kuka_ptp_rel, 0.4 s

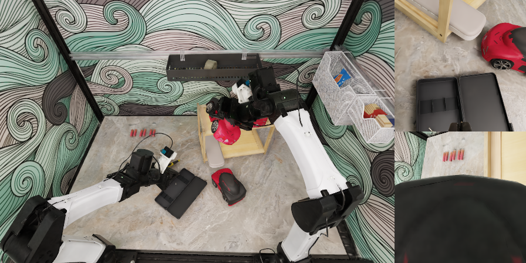R joints 19 97 116 -66 -28 29, 367 -94 363, 41 64 -65, 17 -75 -64, 84. L joints -28 77 37 -1 20 1, 293 84 123, 47 -63 -62, -68 -70 21, 3. Camera -128 -43 859, 66 5 -75, 3 -100 -4

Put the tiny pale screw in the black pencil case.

R: PTP_REL {A1 1.07, A2 13.81, A3 20.08, A4 -7.64, A5 15.18, A6 -6.35}
R: GRIP(68.5)
L: PTP_REL {A1 -0.66, A2 6.00, A3 2.84, A4 -2.20, A5 -3.48, A6 4.49}
L: GRIP(0.0)
